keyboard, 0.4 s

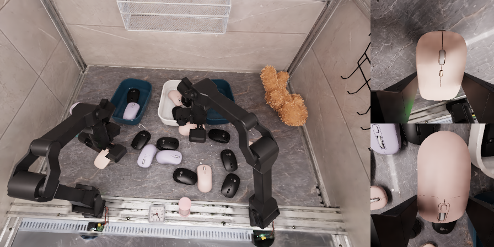R 62 721 418, 1 100 0, 7 0 100, 54. L -303 754 316, -8 98 -16, 87 -1 -49, 51. Camera 821, 1 85 52, 100 -2 0

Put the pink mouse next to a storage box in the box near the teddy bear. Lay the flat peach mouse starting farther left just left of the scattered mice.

R> x15 L> a68 s4 q16 x12
